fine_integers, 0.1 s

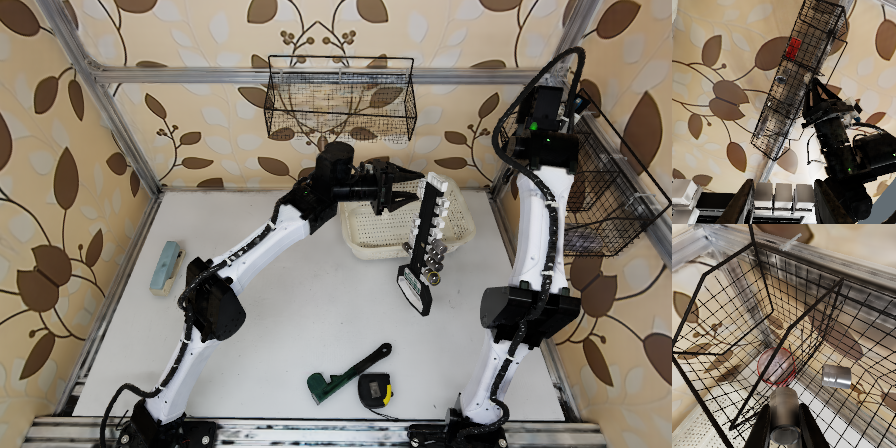R 477 -471 392, 62 -56 -55, -74 -66 -16, 19. L 415 -214 353, 11 -99 -8, 37 -3 93, 40. Camera -116 -59 889, 63 1 -78, 1 -100 -1
47679,-47074,39235,22960,-11456,13270,1877,41480,-21379,35333,16019,3976,-2018,4000

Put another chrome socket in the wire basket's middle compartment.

47200,-47529,39107,22596,-11753,12971,0,41724,-21284,35132,16019,4054,-1982,0
